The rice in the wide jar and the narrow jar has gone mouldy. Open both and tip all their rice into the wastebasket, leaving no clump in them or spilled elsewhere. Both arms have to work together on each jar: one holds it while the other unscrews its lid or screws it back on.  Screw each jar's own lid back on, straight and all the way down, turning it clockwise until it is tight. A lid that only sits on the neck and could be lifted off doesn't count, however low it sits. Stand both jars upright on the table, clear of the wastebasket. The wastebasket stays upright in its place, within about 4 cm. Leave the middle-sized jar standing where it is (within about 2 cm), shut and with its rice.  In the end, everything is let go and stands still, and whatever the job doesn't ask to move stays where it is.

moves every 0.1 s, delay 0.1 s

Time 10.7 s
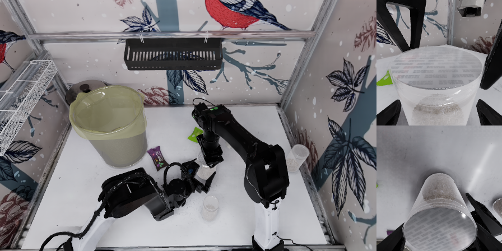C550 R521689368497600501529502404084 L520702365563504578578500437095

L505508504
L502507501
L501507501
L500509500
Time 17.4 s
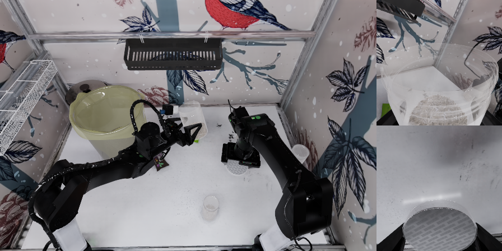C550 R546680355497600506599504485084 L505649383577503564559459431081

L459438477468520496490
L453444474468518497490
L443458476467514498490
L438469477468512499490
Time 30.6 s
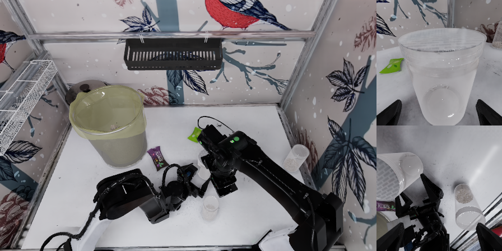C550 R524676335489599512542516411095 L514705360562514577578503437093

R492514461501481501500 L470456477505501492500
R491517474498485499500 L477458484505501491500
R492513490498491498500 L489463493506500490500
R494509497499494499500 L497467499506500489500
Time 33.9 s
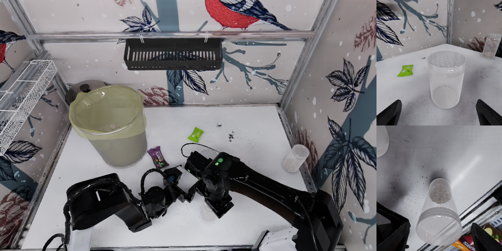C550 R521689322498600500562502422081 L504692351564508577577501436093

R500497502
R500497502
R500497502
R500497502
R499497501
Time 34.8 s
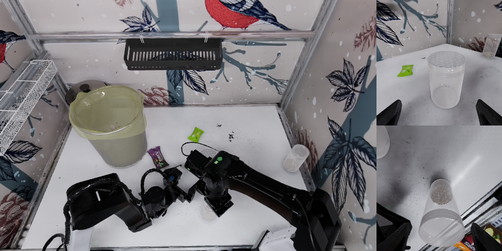C550 R521689322498600500562502421081 L504692351564508577577501436093

hold
R501500499500500500460
R501500499500500500460
R501500500500500500480
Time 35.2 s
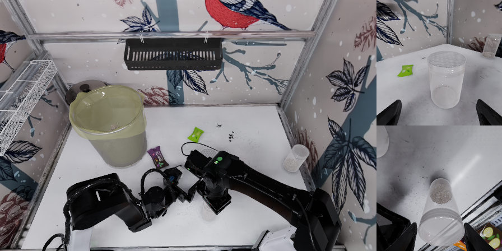C550 R521689322497600500562502421059 L504692351564508577577501436093

R500500500500500500486
R500500500500500500486
R500500500500500500486
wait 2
R500495500502500502490 L496498494
R500490500504500504490 L491497488
R506485505506504506490 L489498476500500501500
R511482511507507507490 L487499466500500502500
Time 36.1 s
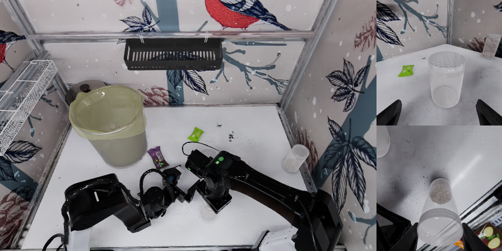C550 R521688322495600501561504421056 L503692350564508576576501435093

R520488525505516504490 L498504458500500503500
R526494535502522501490 L506507458500499503500
R521502535499520499490 L515512464501496503500
R514508531497515498490 L519517471501492504500
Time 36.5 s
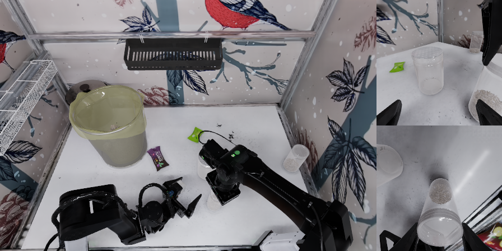C550 R528684330492599507546510412056 L505692335568509572573503431093

R505511518496508497490 L519520480501489504500
R499511510497504498490 L517521486502488504500
R497508506498502499490 L509521492501488504500
R497508505498501499490 L504521495501489505500
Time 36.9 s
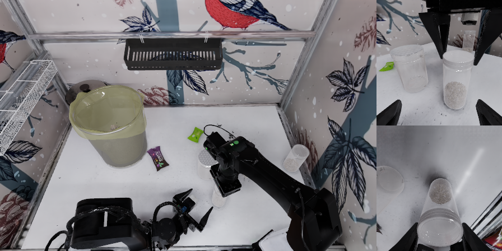C550 R531687335497600502538503408056 L515694326566508575575504434093

R497506505 L498516499501492504500
R497504505 L496514501500494504500
R497501505 L494513502500496505500
R497500505 L495512501500497504500
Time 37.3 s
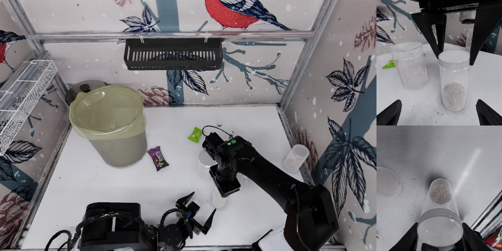C550 R531689335498600499538500408056 L516696325561507579579505438093

R497500505 L496512500500497504500
R497501505 L496512500500498504500
R498501503 L497511500500498504500
R499501502 L498507500
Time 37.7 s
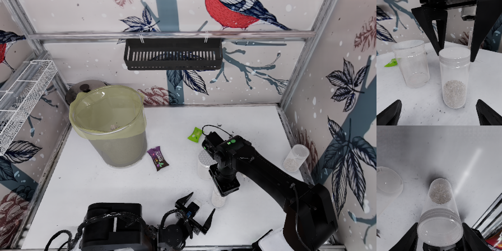C550 R531689336498600500538501407056 L515698326560508580580507440093

L499504499
L500502499
hold
hold
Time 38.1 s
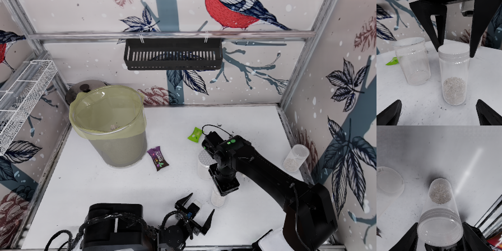C550 R531689336497600500538501407056 L515699326559509580580508441093

hold
hold
hold
R500500500500502500490 L507503504500499498486
R500500500500503500490 L514507509500498497486
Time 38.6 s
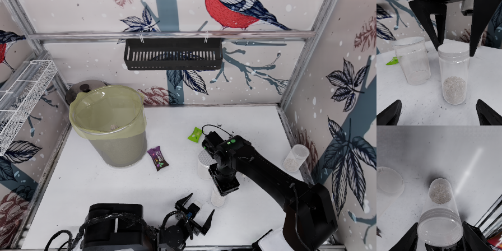C550 R531689336497600500537501407056 L515699326559510580580508441090

R500500500500505500490 L523509514500497495492
R500500500500505500490 L528508517500497493500
R500500500500504500490 L527503521500496492500
L523501522500496491500
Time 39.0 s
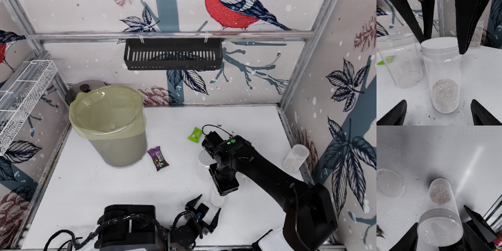C550 R530689336497600501533502406056 L524704328558508581581507442080

L518498518500497492500
L514499513500498493500
L509498509500498495500
L506497508500499496500
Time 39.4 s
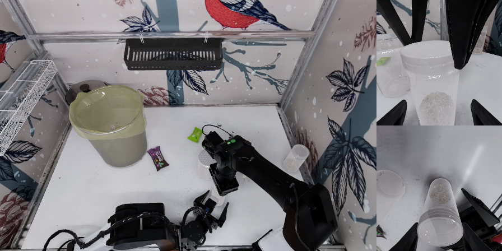C550 R530689336497600501532502405056 L531705333556504583583502444080

L501497507500499497500
L499498506500499497500
L498499506
L498499505
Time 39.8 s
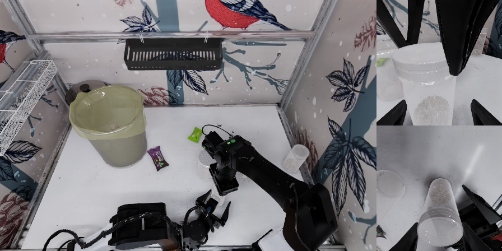C550 R530689336497600501532502405056 L532704333556503583583501444080

L498497505
L498496505500499497500
L499497505
L500498503
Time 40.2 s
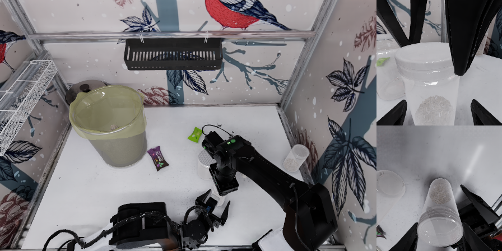C550 R530689336497600501532502405056 L532704334555503583583500445080

hold
hold
hold
hold
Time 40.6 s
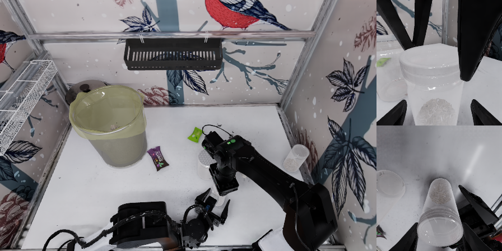C550 R530689336497600501532502405056 L532704335555502584584499445080

L500500499500500500460
L500500499500500501460
L500500499500500500479
L501500498500501501487
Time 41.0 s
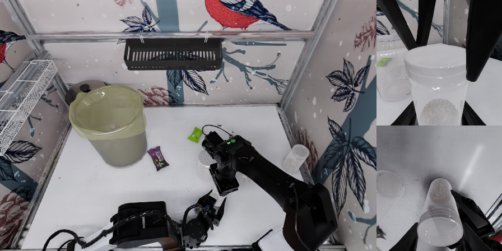C550 R531689336497600501532501405056 L531704335554502584584499446054

L501500498500501501487
L501500498500501500487
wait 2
R500500500500481500490
R500500500501462499490
R500500500501440499490
R500500500501426499490
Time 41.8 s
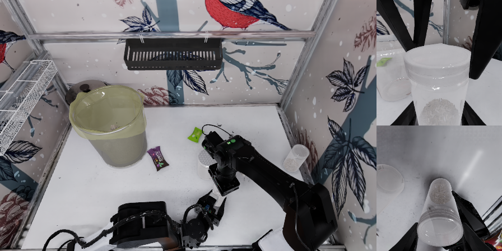C550 R531689336497600500548501412056 L531704335554502584584499446054

R500500500501418498490
R500500500501415498490
R500500500501427499490
R500500500501439499490
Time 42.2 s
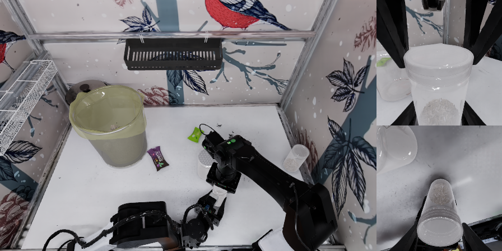C550 R530689336498600499594502466056 L531704335554502584584499446054

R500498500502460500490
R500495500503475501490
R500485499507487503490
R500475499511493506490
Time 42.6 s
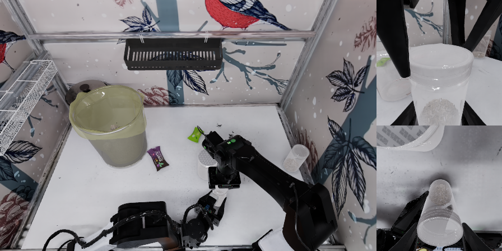C550 R530689336499600500600501504056 L531704335554502584584499446054

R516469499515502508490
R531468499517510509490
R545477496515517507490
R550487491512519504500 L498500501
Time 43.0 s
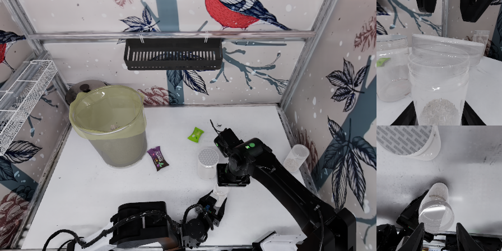C550 R536679337490598516600510500042 L532704335555502584584499445054

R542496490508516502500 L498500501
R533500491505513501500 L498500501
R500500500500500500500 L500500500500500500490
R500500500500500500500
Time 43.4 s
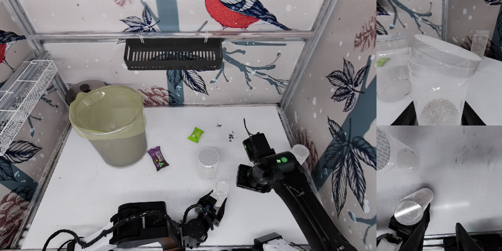C550 R550675334491596527597515481041 L532704335555502584584499445054

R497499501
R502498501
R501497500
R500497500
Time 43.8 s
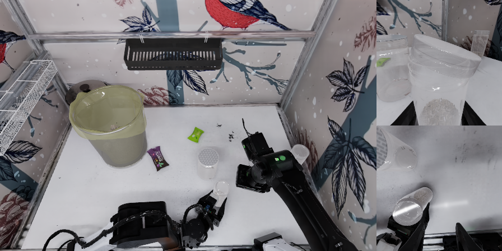C550 R549676335491596525597514482041 L532704335555502584584499445054

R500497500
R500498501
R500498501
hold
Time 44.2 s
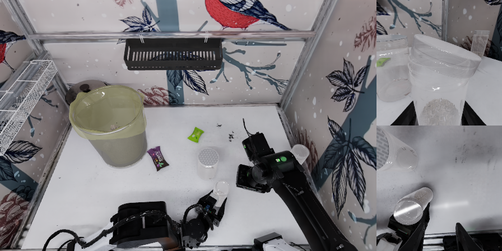C550 R549675334491596526597514482041 L532704335555502584584499445054

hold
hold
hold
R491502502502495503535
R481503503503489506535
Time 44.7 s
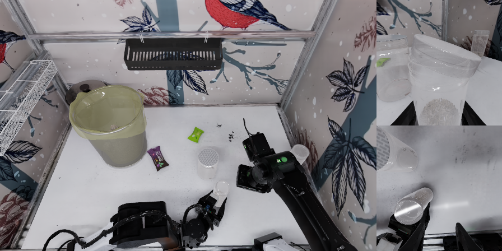C550 R549675334491596527597514482050 L532704335555502584584499445054

R466506503504481511519
R454508503505474514500
R453510502503474513500
R458510502502476512500
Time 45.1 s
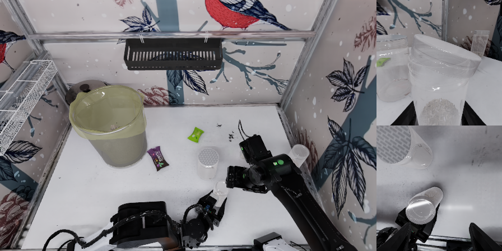C550 R541677335479594527597523497076 L532704335555502584584499445054

R471507502501484508500
R482506501501490505500
R488503500501493503500
R492502499500495502500
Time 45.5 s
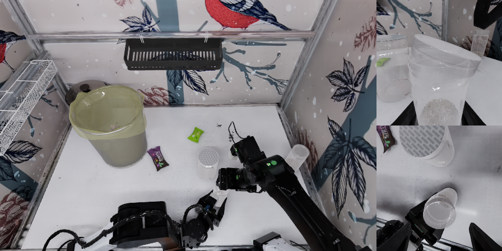C550 R534679336469592525595530510076 L532704335555502584584499445054

R493502499500496502500
R494503498499496502500
R495503498499497501500
R497502499
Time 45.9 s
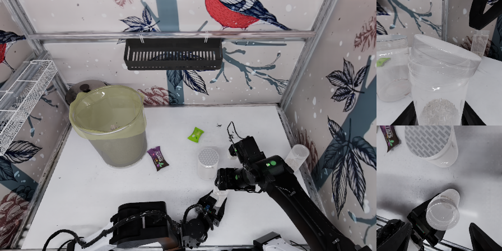C550 R533679336467591525594531513076 L532704335555502584584499445054

R498502500
hold
hold
hold
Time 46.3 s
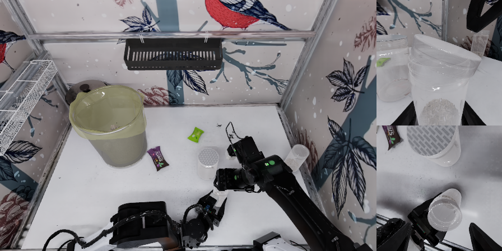C550 R532679336466591524594531514076 L532704335555502584584499445054

hold
R500502498498500499500
R500504496497500497500
R500509497494500496500
R501513498493501496500
R503516499491502495500
R504517499491502495500
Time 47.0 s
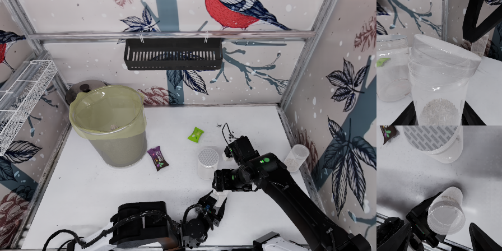C550 R531683335468593518594530515076 L532704335555502584584499445054

R504514500492502495500
R504511500493502496500
R504506499496502497500
R504501499498502498500
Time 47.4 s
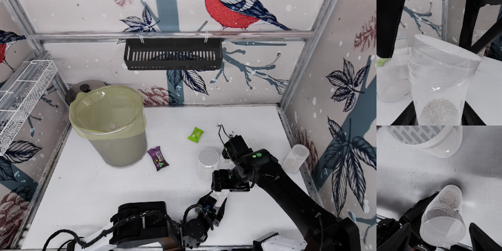C550 R531687336471595511595528512076 L532704335555502584584499445054

R504499499
R504499499
R504499499
R504499499
R504499499
R503499499
R502498500
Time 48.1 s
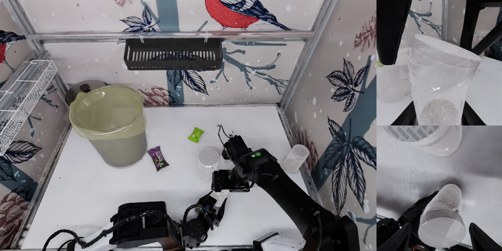C550 R531688335471595510595527512076 L532704335555502584584499445054

R501498500
R501498501
R500498502
R499497502
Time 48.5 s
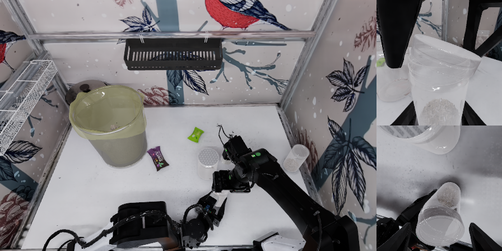C550 R532688335472596509596527511076 L532704335555502584584499445054

R499497502
R499498502
hold
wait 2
R500500500500500500464
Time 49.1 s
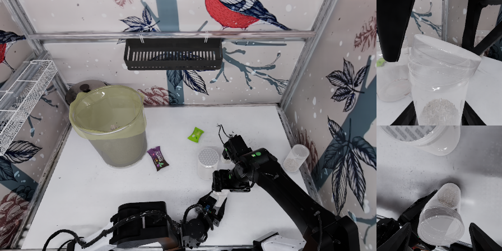C550 R532688335472596510596527511076 L532704335555502584584499445054

R500500500500500500464
R500500500500500500481
R500500500500500500487
R500500500500500500487
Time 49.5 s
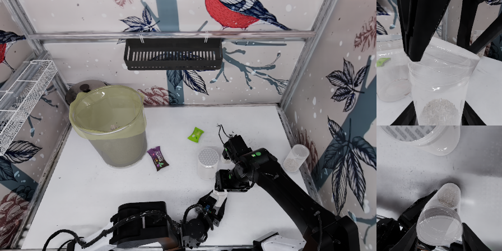C550 R532688335472596510596527511055 L532704335555502584584499445054

R500500500500500500487
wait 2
R500497500502500501490
R500493500503500501490
R503482499509501503490
R507472498513503504490
R529470498512514497490 L499502500
R551473499509526490490 L498510501499499505490
